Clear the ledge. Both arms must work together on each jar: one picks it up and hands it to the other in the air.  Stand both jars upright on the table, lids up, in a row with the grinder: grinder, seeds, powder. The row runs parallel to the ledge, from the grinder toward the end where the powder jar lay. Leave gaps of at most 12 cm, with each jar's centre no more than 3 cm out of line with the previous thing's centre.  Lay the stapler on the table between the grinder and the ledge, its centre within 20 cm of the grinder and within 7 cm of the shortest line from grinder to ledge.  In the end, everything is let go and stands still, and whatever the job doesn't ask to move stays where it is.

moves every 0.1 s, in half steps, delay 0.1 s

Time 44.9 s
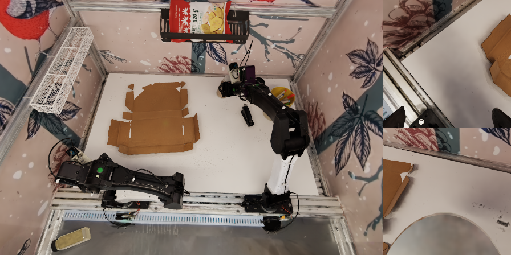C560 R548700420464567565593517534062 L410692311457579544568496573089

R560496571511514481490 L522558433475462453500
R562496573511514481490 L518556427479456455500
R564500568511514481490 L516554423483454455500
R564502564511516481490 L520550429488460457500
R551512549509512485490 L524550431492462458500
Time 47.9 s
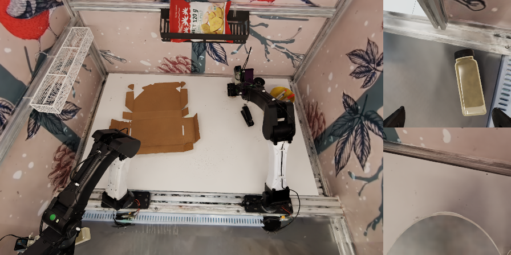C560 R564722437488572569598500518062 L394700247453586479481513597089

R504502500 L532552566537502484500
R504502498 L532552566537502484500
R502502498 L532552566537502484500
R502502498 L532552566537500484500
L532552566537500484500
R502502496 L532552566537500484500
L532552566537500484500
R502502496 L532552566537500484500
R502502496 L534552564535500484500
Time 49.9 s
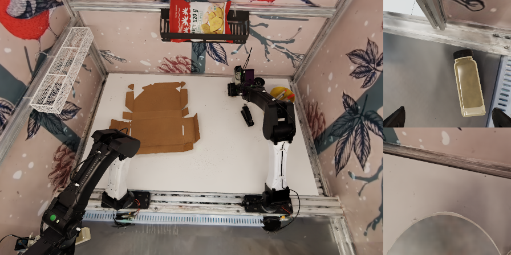C560 R565722437488570570598499518062 L394701247453586480482512597090

R500500500500500500526 L547574581539480482500
R500500500500500500522 L547598585541472480500
L543610580539470480500
R503492482 L530614564535476478500
R504480466 L525612553533482476500
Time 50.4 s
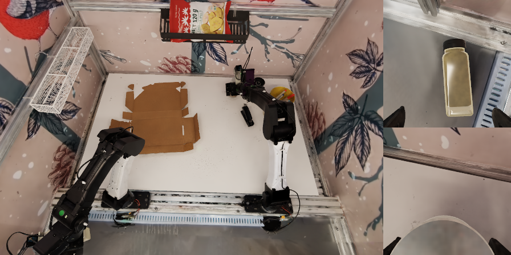C560 R565721438488569571598499518086 L396712254456588483471504596090

R507456450 L521600545529488476500
R509420447 L522594543527492476500
R506416466 L528576542525494479500
R504420470 L532568542523494479500
R504446466 L530560540521496481500
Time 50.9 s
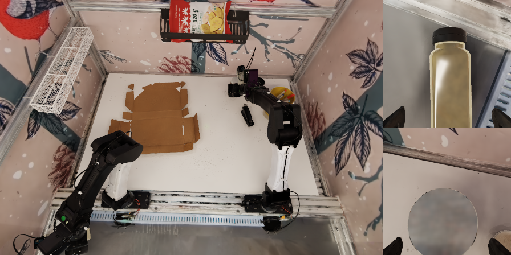C560 R567714432488569572598498518086 L393721254458590486468500595090

R504468460492500500500 L533562544521496479500
R504470460492500500500 L537560548523498479500
R502468466492500500500 L539556550523498479500
R502466468494500500500 L541554550523498477500
R502470470 L541554552525498477500
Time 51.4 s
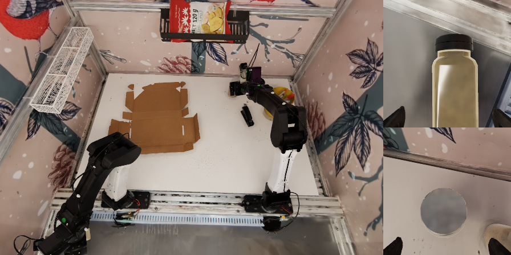C560 R567707428488569572598498518086 L391724253457589484467501594090

R503476474 L543552554525498477500
R501480474494500500500 L545550554525498477500
R501482474494500500500 L547548555525498477500
R502480472494500500500 L547548555525498477500
R502476472 L549548557525498475500
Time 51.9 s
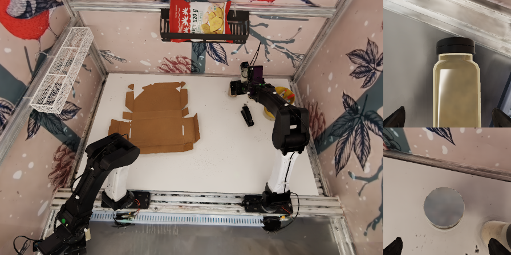C560 R568705427488569572598498518086 L390725252457589484467501594090

R501478476 L549548557525498475500
R501482480 L549548557525498475500
R501490482 L549548557525498477500
R501492482494500500500 L549548557525498477500
R501492482 L549546557525500477500
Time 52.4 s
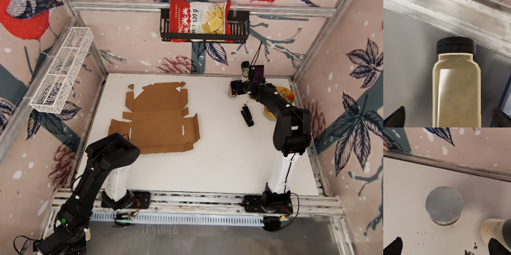C560 R568703426488569572598498518086 L391725252457589483466501594090

R499492484 L547544555525500477500
R499490484 L547544555525500477500
R499490484 L547544555525500477500
R499490484 L547544555525500477500
R499490484 L547544555525500477500
R499490484 L545540554525498477500
R499490486 L539532546521500481500
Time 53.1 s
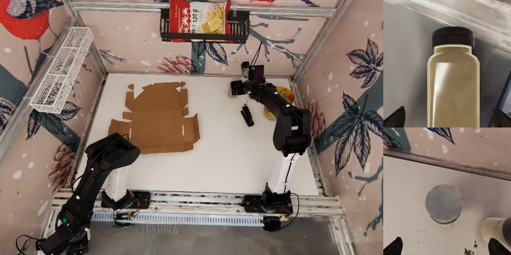C560 R568703425488570571598499518086 L393728255461591487466499594090

R499490490 L530522536517500485500
R498496494 L526518531513500487500
R498504496 L524516529513500487500
R498504496 L524516529513500489500
R498504498 L524514529513500489500
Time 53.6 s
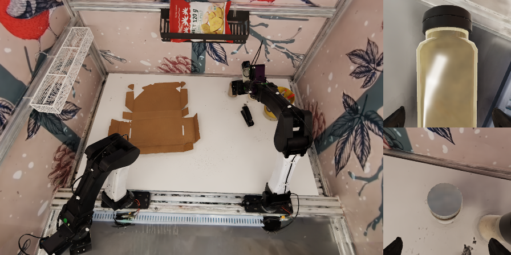C560 R568701424488570571598499518086 L394729256463592488466498594090

R498504498 L522514529513500489500
R498504498 L522514529513500489500
R498504498 L522514529513500489500
R498504498 L522514527513500489500
R498504498 L522514527513500489500
R498504498 L522514527513500489500
R498504498 L522514527513500489500
L522514527513500489500
L519512525512500491500
L517510523510500491500
L517510521510500491500
L517510521510500491500
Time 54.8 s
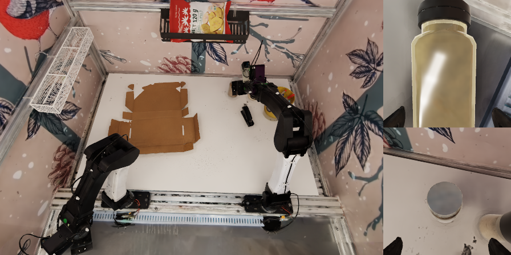C560 R568701423488570570598499518086 L394730257464593490466497594090

L517510521510500493460
L517510521510500493460
L515510521510500493460
L515508521510500493460
L515508521510500493460
